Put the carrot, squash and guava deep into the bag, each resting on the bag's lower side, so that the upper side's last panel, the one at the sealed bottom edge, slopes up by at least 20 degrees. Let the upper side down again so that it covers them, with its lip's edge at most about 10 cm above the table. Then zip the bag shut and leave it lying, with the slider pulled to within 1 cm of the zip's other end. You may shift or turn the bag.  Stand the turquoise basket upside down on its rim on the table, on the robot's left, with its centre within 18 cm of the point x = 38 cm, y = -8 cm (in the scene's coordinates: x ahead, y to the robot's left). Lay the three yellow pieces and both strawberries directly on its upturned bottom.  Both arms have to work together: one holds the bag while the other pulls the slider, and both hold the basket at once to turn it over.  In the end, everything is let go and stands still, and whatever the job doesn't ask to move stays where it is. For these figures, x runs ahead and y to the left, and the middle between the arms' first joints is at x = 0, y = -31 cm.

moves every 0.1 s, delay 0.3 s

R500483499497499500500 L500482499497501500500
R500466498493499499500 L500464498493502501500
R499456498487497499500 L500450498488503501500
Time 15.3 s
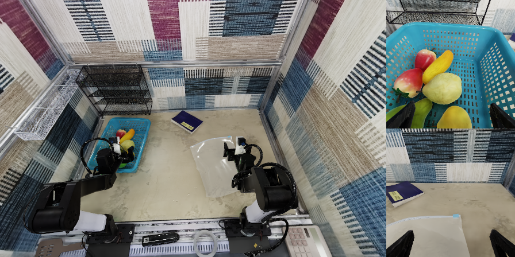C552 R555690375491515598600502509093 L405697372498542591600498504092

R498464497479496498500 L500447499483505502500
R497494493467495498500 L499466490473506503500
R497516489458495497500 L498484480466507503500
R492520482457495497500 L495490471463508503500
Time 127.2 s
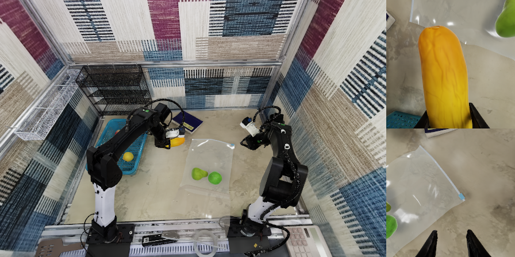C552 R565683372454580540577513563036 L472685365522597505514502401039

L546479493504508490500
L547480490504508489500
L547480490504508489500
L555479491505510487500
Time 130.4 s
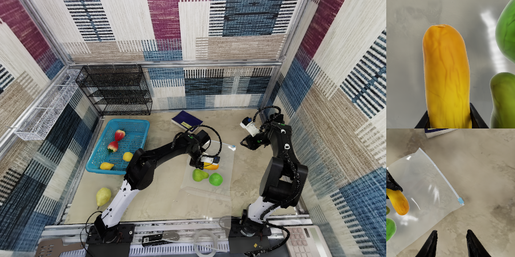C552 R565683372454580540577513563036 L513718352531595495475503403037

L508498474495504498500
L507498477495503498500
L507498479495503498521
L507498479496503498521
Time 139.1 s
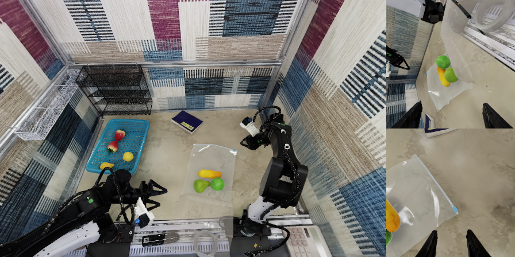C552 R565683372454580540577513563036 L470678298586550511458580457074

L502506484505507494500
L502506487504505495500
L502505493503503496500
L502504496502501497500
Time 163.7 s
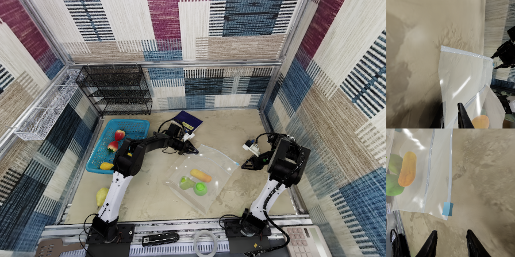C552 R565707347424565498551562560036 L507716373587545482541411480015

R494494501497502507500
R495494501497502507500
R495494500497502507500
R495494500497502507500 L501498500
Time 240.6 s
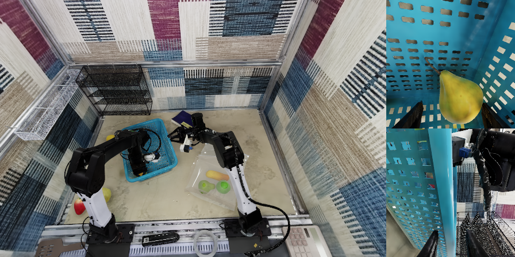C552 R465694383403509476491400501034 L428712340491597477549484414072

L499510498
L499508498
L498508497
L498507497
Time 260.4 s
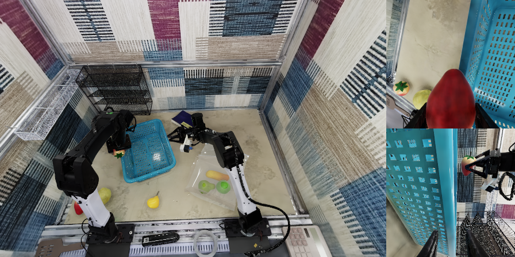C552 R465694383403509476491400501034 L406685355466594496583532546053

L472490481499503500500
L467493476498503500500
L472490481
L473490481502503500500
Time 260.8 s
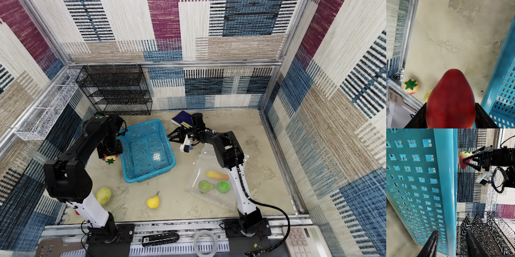C552 R465694383403509476491400501034 L396687348467594490582534546053

L472491482504504501500
L467494477505503501500
L472491483505503501500
L473494487506503502500
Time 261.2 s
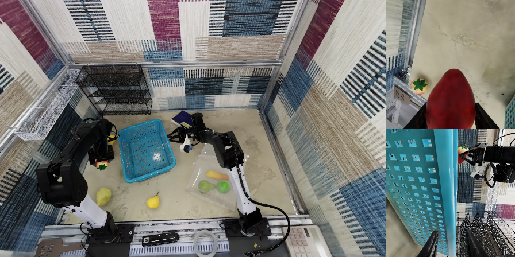C552 R465694383403509476491400501034 L386690340468593484582536545053

L473500489506504502500
L469506483505503502500
L475500489505503503500
L480505497507504503500
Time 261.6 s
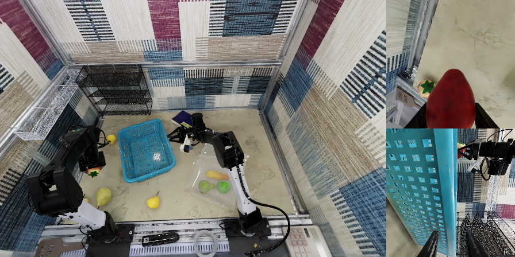C552 R465694383403509476491400501034 L377694333470594483581535547053

L483512501507504504500
L482520499507503504500
L483512501507502504500
L486509507507502504500
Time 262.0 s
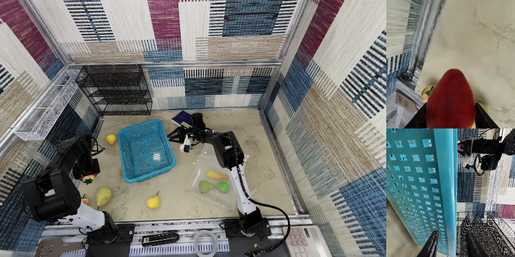C552 R465694383403509476491400501034 L371701327470594482581534547053

L489507511507503504500
L491510509505503503500
L492509507504502503500
L492506507504502503500
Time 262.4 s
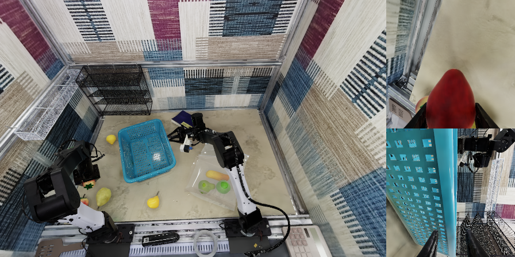C552 R465694383403509476491400501034 L368709325470594484581534548053

L492502507504502503500
L493500507504502503500
L493500506504502503500
L493500505503502502500
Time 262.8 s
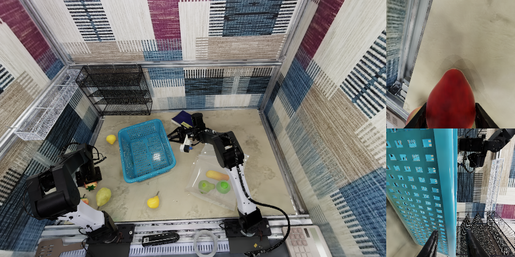C552 R465694383403509476491400501034 L368714325470594484581534548053

L493503505503502502500
L493503505503501502500
L493503505503501502500
L493503505503501502500
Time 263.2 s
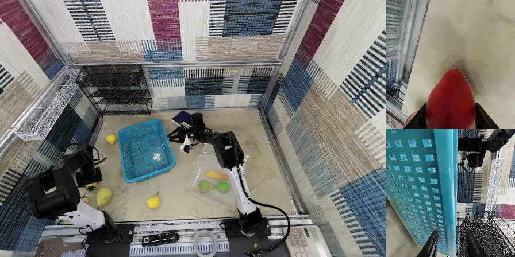C552 R465694383403509476491400501034 L368715325469594485581534548053

L493503505503501502519
L493503505503501502519
L494500505503501502512
L495493507503501502500
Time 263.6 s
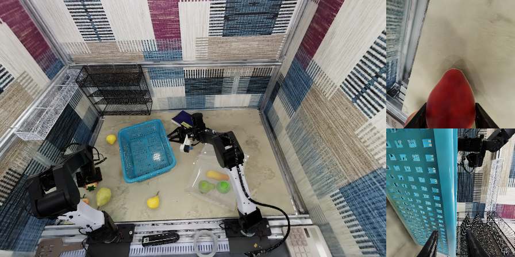C552 R465694383403509476491400501034 L368715325469594485581534547057

L496494506503501502500
L496494506503500502500
L496494506504500502500
L496494506504500502500
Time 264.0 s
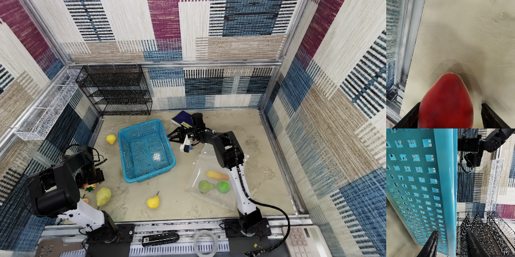C552 R465694383403509476491400501034 L367718325469594485582534547071

L496493505504500502500
L496494505504500502500
L496494505504499502500
L496494505504499502500
L497494505503499502500
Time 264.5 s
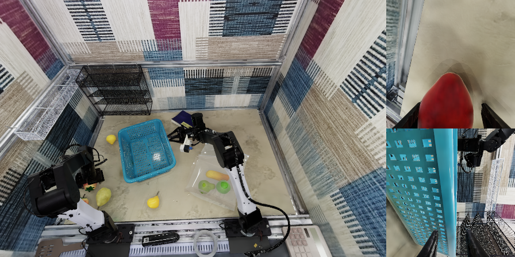C552 R465694383403509476491400501034 L367718325469594485582534546071

L497494505503500502500
L498494504
L499494501
L501495498
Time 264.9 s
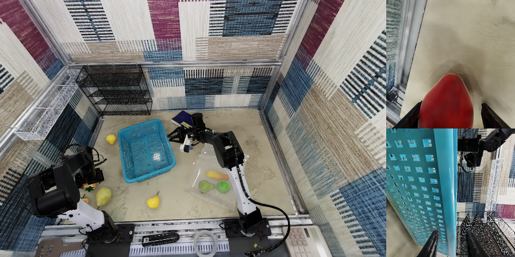C552 R465694383403509476491400501034 L366718326468594487581534547071

L501496497
L501497497
L501499497
L501499498
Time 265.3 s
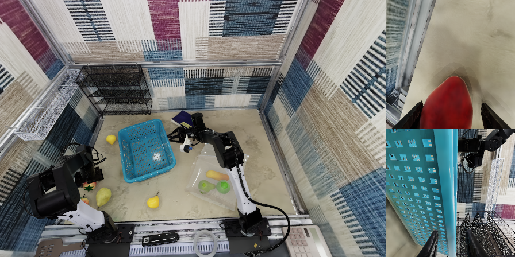C552 R465694383403509476491400501034 L366716327467594489581534548071

hold
hold
hold
hold
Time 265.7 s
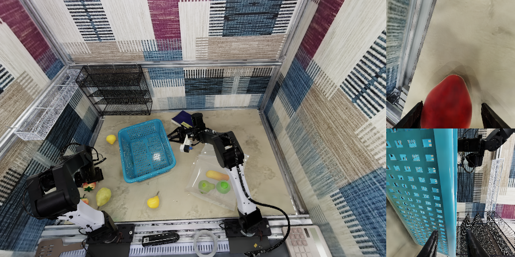C552 R465694383403509476491400501034 L366716326467594488581534548071

L500499502
L500499502
L499499502
hold
L499499502
L502484502
L503469503
L505457503
L505468500
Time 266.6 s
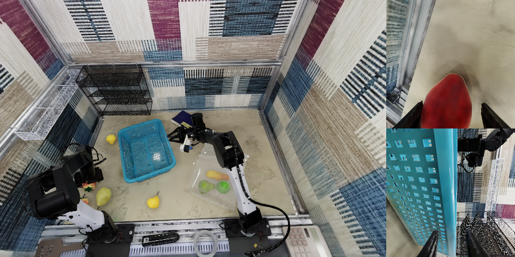C552 R465694383403509476491400501034 L366716326467594488581534547071

L510476496500507498500
L513481493500514497500
L516477497503521497500
L520476503505525496500
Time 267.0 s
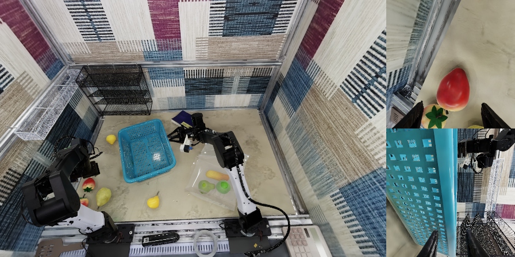C552 R465694383403509476491400501034 L366703329465593492580534549071

L524481506505527495496
L528486507504528494500
L530489509505528494494
L532490511505529495500
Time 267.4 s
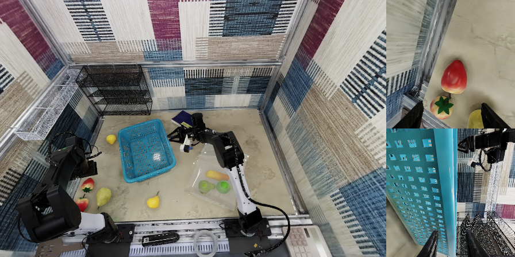C552 R465694383403509476491400501034 L369693329464593505588532536070

L534493512506529495494
L536495512506529495500
R500500500500500500506 L536497512506528495495
R500500500500500500506 L535496514507528495500
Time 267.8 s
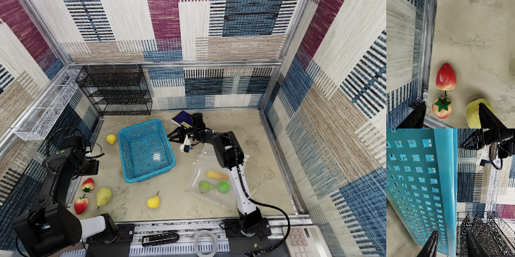C552 R465694383403509476491400501034 L377686332469593521595529515064

R498500499 L535495516508528495495
R497501499500501501500 L535494517508528495500
R496501499 L536493519509529496494
R496502499 L536492519510529496500
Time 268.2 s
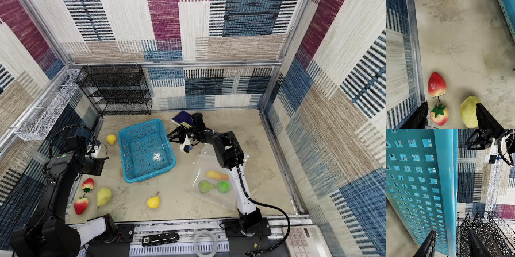C552 R465694383403509476491400501040 L385683334476592532596527495059

R494503500500502501500 L536491520511529496494
R493504499 L536490520511529496500
R492505498499503501500 L537490520511529496495
R492506498499503501500 L538489521512529496500
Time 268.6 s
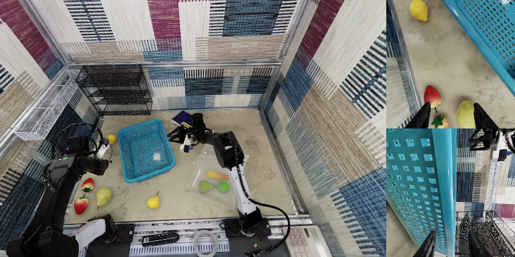C552 R465693383403507477492400500040 L395679337488589544592526472051

R494507499 L528491518510522496500
R494506501 L527489517510521496500
R494507501 L526489516510520496500
R494509500 L527488517510521496500
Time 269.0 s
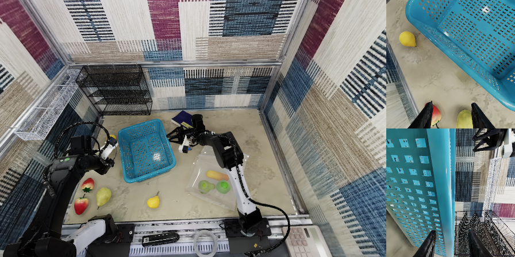C552 R464693382403506478494400500040 L403677340500586550585527455047

R495510500 L522489516510517497500
R495511500 L519488516509515497494
R496511500 L518488516509514497494
R496510500498502500500 L519488515509513497495
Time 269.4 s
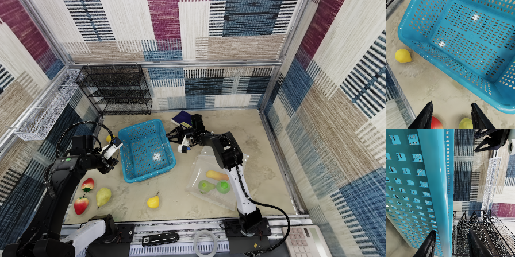C552 R463692383402506479494400499040 L408676342509584553578527444047

R495510500 L518487516509513497500
R495510499 L518487516509513496500
R495511499 L517487516509513496500
R496511499 L517488516508512496500
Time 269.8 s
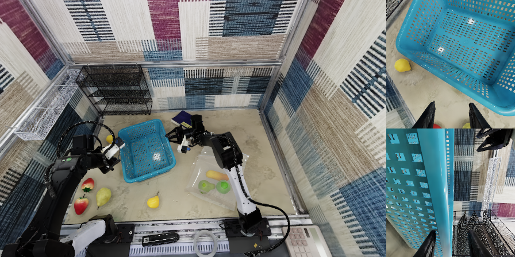C552 R462692383402505479495400499040 L411675343514583555573529437041

R497511500 L514490514507510497500
R497512500 L512491513507508497500
R497512500498502499494 L510492512506507497500
R498510499498502499494 L510492512506506497500
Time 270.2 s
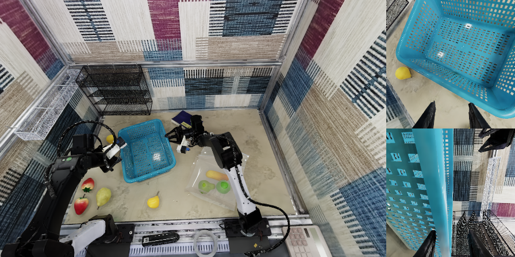C552 R462692382402505479495400499040 L413673344519581556569530434041

R499506500499501499489 L510492512506506497500
R499500501500501500493 L509493512506506497500
R500498501 L508493511505505498500
R500498501 L505495508504503499500
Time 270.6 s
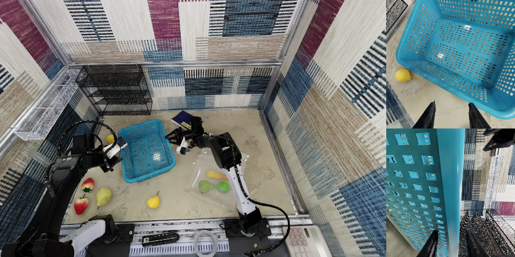C552 R461695382402505480494400502033 L414673344519580556568530433041

L503496504
L501498502
R500499500500499500494
R500499500500499500494
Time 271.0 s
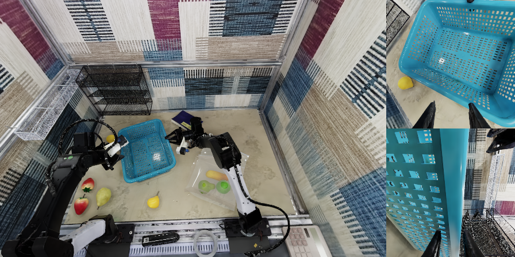C552 R461696382402505481494400502028 L416671347524577559566532432041

R500499500500499500489
R500499500500500500492
R500499500500500500495
hold
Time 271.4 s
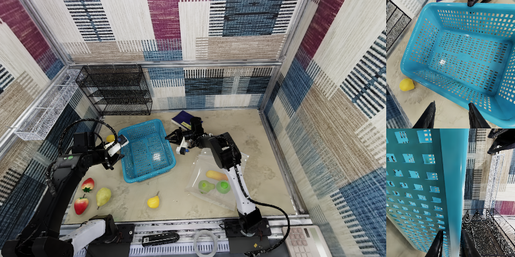C552 R461696382402505481494400502021 L416671347524577559565533432041

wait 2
R500500500500500500495
R500500500500500500495
R500501500499500500493
R500502500499500499494
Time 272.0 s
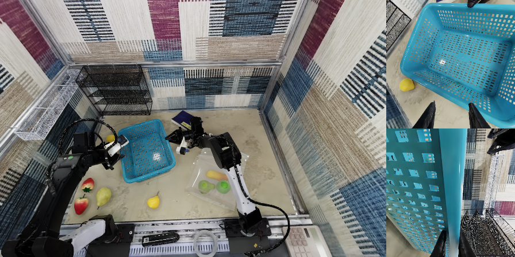C552 R461695382402505481495400501014 L416671347524577559565533432041

R500502500499500499494
R500503500498500499495
R500502499498500499495
R500502499498500499504
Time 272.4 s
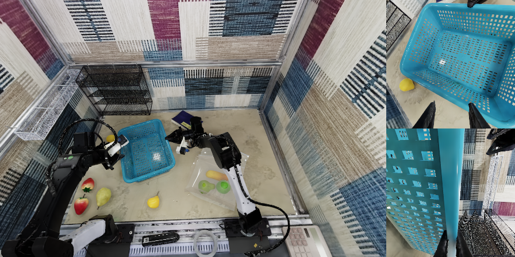C552 R461695382402505481495400499010 L416671347524577559565533432041

R501502500
R500502499
R500502499
hold
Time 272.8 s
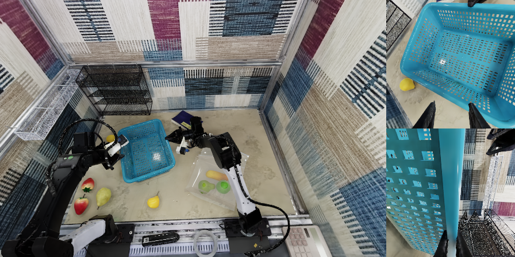C552 R461695382402505481495400499010 L416671347523577559565533432041

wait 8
R505501501499498500500 L496503501506504502500
R510501502499496500500 L491505502512509504500
R512501503499495500500 L488508503518513505500
R512501500498493500500 L488508506521516506500
R513501500498493500500 L491506509524519507500
R513502500499493500500 L493503511526521508500
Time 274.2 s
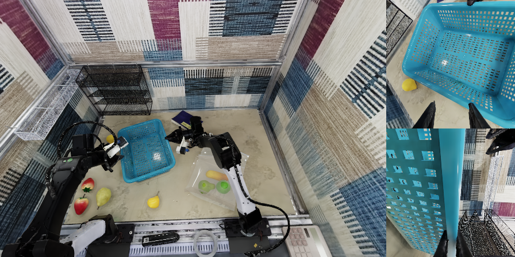C552 R461695383402505480495400499010 L414672347523575562563537432041

R510503500499495501500 L493501511527521508500
R508503499499496501500 L494500511527521508500
R506503499499497501500 L495500510528522508500
R505503499499497501500 L495500509528522508500
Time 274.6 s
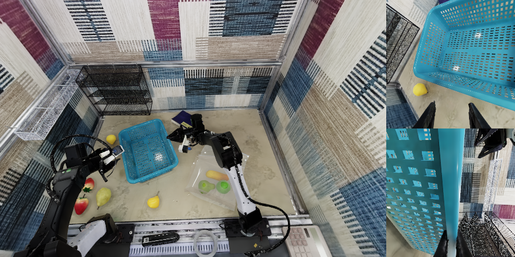C552 R463694383403506476494400499010 L409677347527565572552553433041

R504502500499498501500 L496502509528522508500
R504502500 L497503508527522509500
R503502500 L499504507528522509500
R502502500 L499504506528522509500
